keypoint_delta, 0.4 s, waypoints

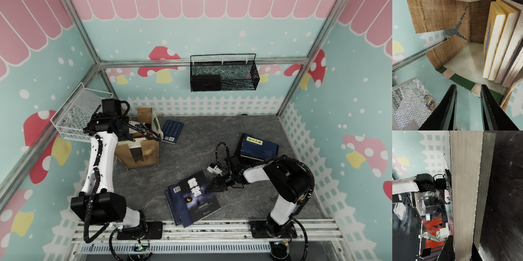R 59 825 297, -88 30 -36, 27 95 12, 15. L -325 592 494, -15 80 58, 14 60 -79, 27. Camera 890, 0 77 64, 100 0 0

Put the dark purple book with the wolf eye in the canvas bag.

R516433507504532515499503511 L504499496501501499500495506
